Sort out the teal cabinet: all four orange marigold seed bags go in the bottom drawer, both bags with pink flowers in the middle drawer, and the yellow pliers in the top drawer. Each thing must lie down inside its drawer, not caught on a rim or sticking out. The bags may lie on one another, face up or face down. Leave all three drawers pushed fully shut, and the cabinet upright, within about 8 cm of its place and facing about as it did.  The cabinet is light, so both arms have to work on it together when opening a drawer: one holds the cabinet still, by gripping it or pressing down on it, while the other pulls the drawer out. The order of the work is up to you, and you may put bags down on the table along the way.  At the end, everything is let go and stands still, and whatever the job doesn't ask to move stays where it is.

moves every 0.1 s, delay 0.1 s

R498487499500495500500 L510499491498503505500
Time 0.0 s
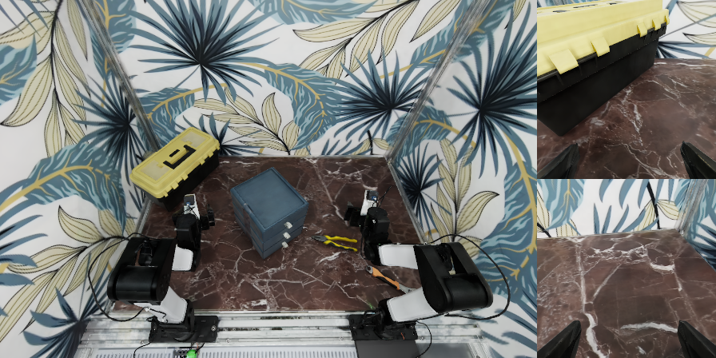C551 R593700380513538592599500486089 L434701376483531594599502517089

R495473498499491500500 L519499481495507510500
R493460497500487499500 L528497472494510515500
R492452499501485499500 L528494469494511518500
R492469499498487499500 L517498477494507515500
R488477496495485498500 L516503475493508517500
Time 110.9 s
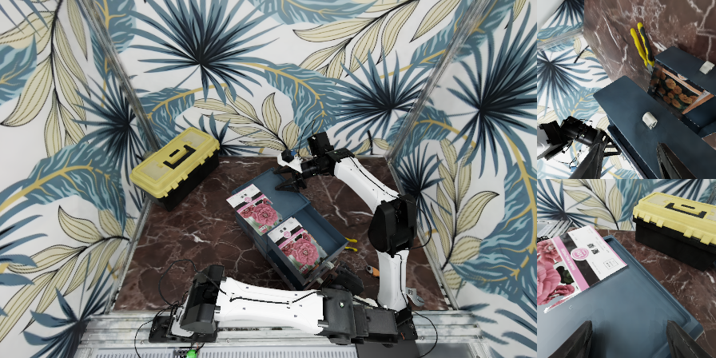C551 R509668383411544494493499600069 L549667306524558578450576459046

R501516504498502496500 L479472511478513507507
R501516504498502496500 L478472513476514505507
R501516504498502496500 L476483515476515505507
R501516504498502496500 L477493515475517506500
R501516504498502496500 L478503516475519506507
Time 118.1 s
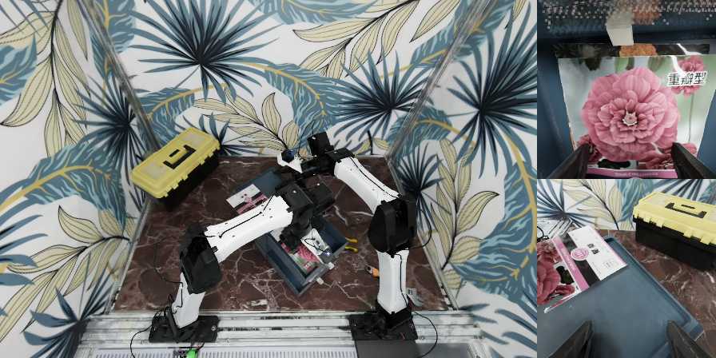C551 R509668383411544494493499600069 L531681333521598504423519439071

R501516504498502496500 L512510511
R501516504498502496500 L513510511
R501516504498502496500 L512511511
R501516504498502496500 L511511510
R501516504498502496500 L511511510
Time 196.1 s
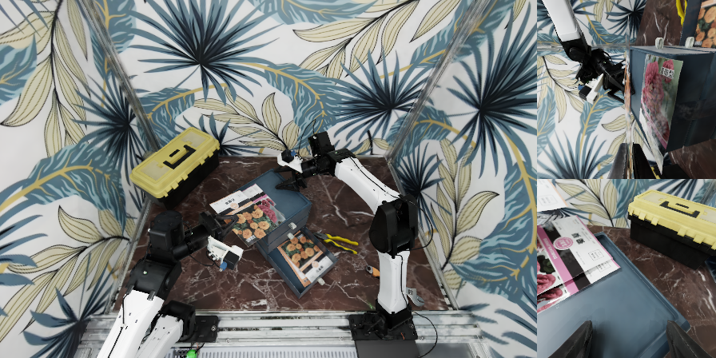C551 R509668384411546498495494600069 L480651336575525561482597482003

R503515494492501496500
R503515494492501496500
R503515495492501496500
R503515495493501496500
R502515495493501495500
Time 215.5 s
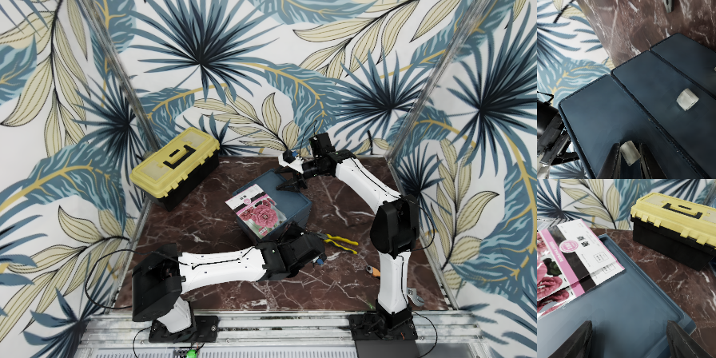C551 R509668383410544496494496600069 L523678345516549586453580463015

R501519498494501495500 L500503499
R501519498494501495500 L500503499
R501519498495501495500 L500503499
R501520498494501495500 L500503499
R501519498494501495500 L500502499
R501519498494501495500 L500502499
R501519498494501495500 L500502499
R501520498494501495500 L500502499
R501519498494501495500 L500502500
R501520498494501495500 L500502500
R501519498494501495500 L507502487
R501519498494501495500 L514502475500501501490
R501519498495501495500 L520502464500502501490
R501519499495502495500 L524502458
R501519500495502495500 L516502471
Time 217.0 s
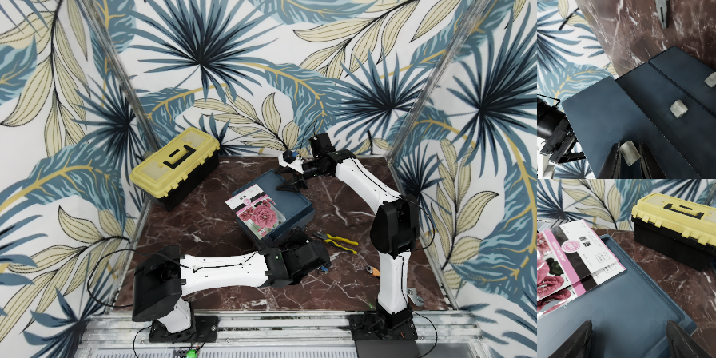C551 R509668383410544495493497600069 L527678339520549585454581464015

R501520500495502494500 L515502471500500503490
R501520501495502494500 L515502468501500503490
R501519501496502494500 L512502473501500503490
R501519501496502494500 L513502470501500503490
R501520501496502494500 L514502468501501504490
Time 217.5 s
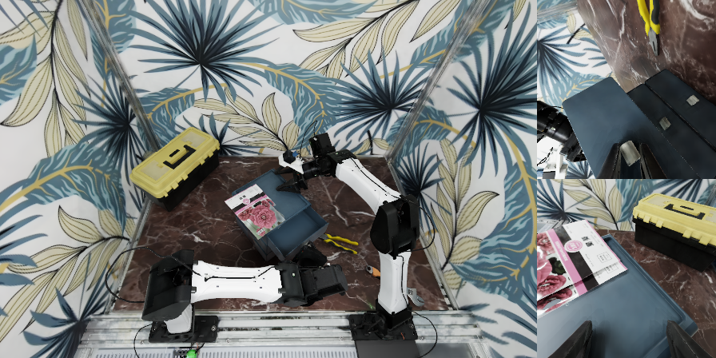C551 R509668382410544495493497600069 L534678327522549584454581464015

R501520502496502494500 L512502473501500504490
R501520502496502494500 L513502470501501504490
R501520502496503494500 L515502467501501504490
R501520502496503494500 L511502473502501504490
R501520502496503494500 L511502471502501504490
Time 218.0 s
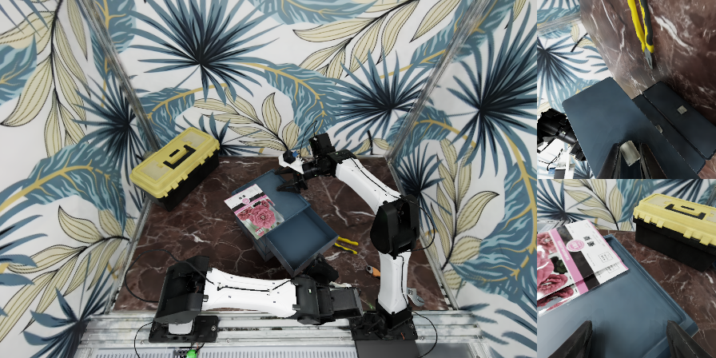C551 R509668382410544495493497600069 L541678317524550584454581465015

R501520503496503494500 L511502470502501504490
R502520503496503494500 L509502477502501504490
R501520503496503494500 L504502485502501504490
R501520503496503494500 L499502492502501504490
R502520503496503494500 L499502495502500504490
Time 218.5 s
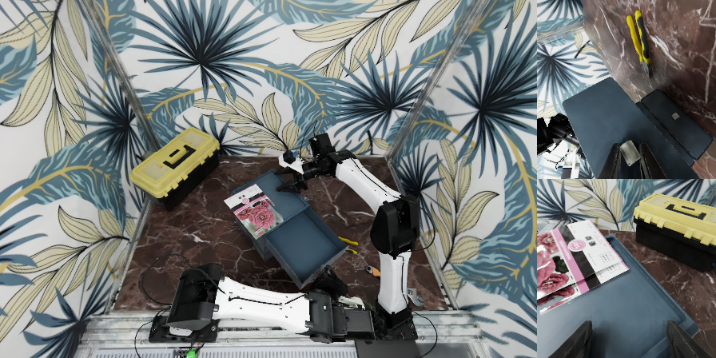C551 R509668382410543494492497600069 L545678310525550583454582465015

R502520503496503494500 L499502495502500504522
R501520503496503494500 L499502495502500504522
R501520503496503494500 L499502496502501504518
R501520503496503494500 L501500499502500502500
R502520503496503494500 L502497502
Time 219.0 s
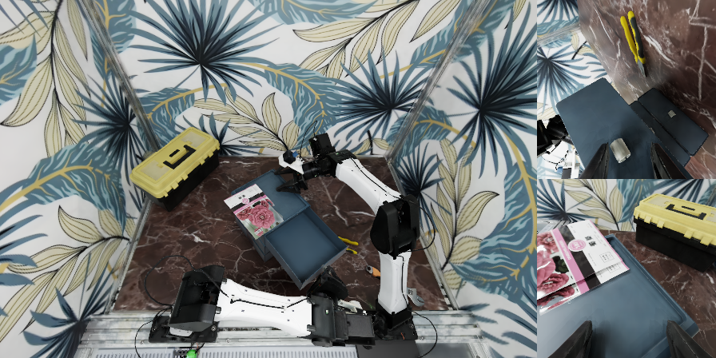C551 R509668382410543494492498600069 L544680308523551583451580465035

R501520503496503494500 L502496502
R501520503496503494500 L500483495502500500508
R501520503496503494500 L497471487502501500508
R502520503496503494500 L497473488
R502520503496503494500 L487471491502502500500
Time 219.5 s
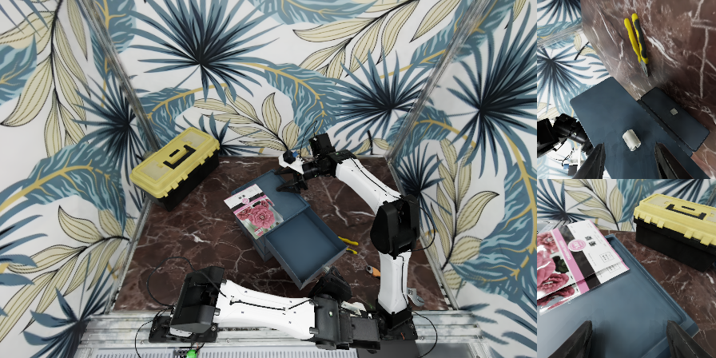C551 R509668382410543494492498600069 L546675305525551583451580466043

R501520503496503494500 L477470497502502502500
R501520503496503494500 L471459498502503501500
R501520503496503494500 L475460499502503498500
R502520503496503494500 L470463499501504498496
R502520503496503494500 L464470500502506499500
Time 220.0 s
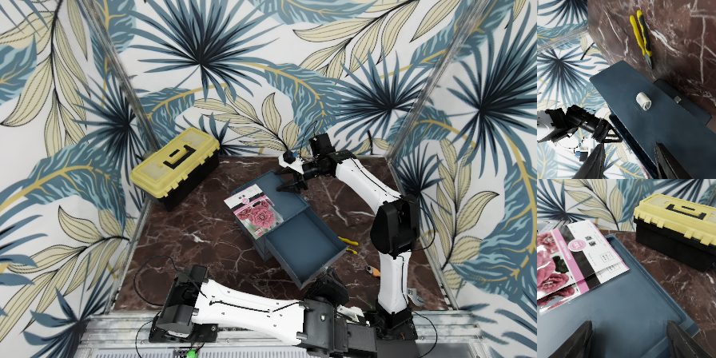C551 R509668382410543494492498600069 L540665302527550582449580468042

R501520503496503494500 L460477499502507502500
R501520503496503494500 L455483499502508502500
R502520503496503494500 L455488500502508501500
R501520503496503494500 L460495501501507502500
R501520503496503494500 L461497500501507501494
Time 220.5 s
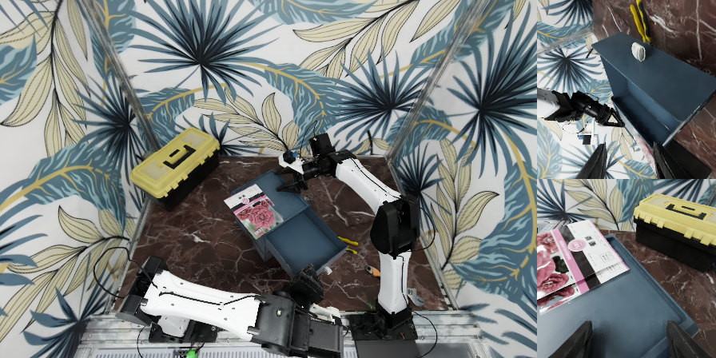C551 R509668382410543494492498600069 L524658302534550580447580473040

R501520503496503494500 L461498499501508500494
R502520503496503494500 L463501498500508501500
R502520503496503494500 L463498499500507500500
R501520503496503494500 L466498499500507500500
R501520503496503494500 L466503499500507502500
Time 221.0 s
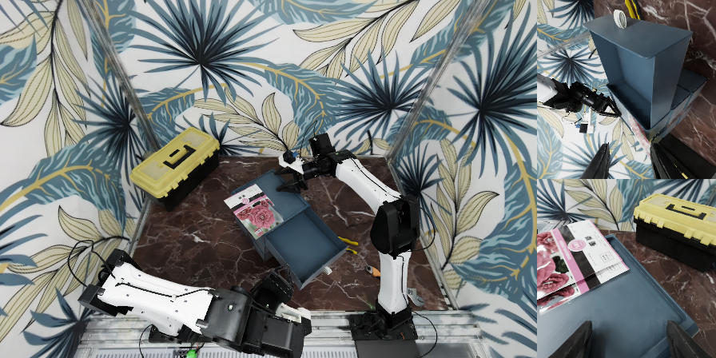C551 R509668382410543494492498600069 L510656301541548577447581477034

R501520503496503494500 L469504500501506503500
R501520503496503494500 L475504500501505503500
R501520503496503494500 L479506500501504503500
R501520503497503494500 L482506501501503503500
R502520503496503494500 L484505501500503502500
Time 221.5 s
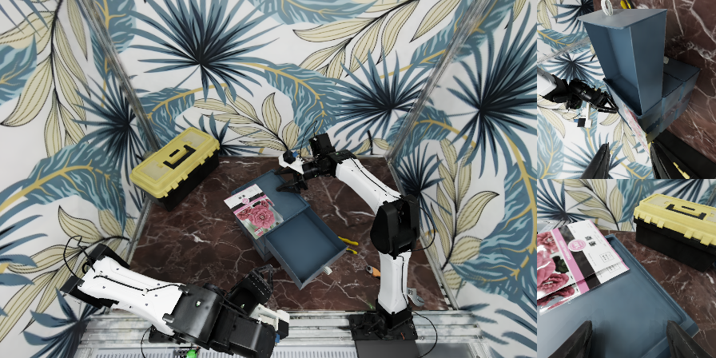C551 R509668382410543494492498600069 L501655301545548575446582480034

R501520503496503494500 L485504501
R501520503496503494500 L486504501
R502520503496503494500 L486505500500502502500
R502520503496503494500 L487506501
R501520503496503494500 L490506501
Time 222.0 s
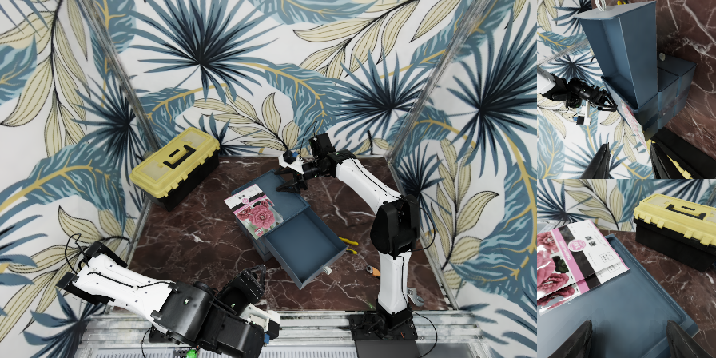C551 R509668382410543494492497600069 L496655301547549574444581482034

R501520503496503494500 L492505502
R502520503496503494500 L495505501
R502520503496503494500 L496505501
R501520503496503494500 L496504501
R501520503496503494500 L496504501
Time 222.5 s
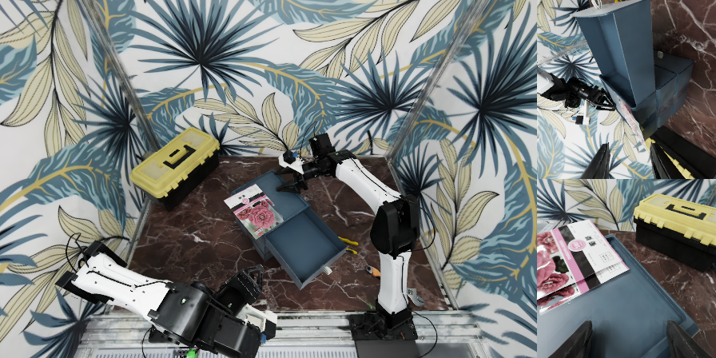C551 R509668382410543494492497600069 L495656301547549574443580483034

R501520503496503494500 L497503500
R502520503496503494500 L498502500
R502520503496503494500
R501520503496503494500
R501520503496503494500
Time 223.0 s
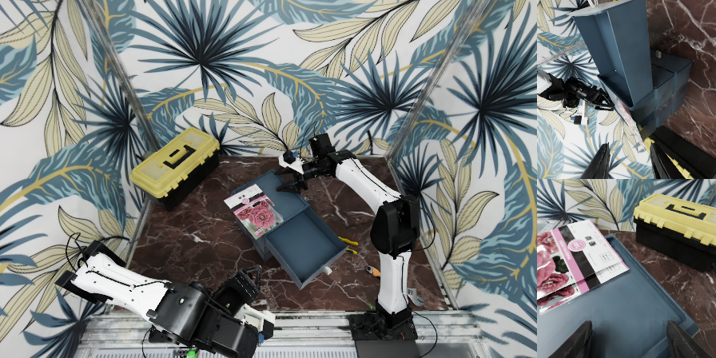C551 R509668382410543494492497600069 L494656301547549573443580483034

R501520503496503494500
R501520503496503494500
R503504500500503495500
R504489496503503497500
R510474492506504497500
R516460489509505498500
R527460490509508496493
R536460493510509497493
